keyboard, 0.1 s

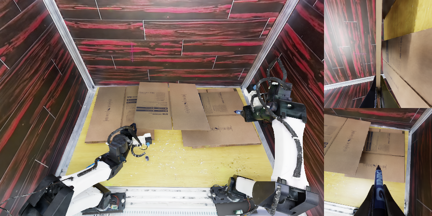R 368 584 418, -9 82 57, 99 0 15, 18. L -150 708 428, 19 21 96, -6 98 -20, 5. Camera 874, 0 79 61, 100 1 0

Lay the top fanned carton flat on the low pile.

R> x18 L> a12 r2 w1 x5
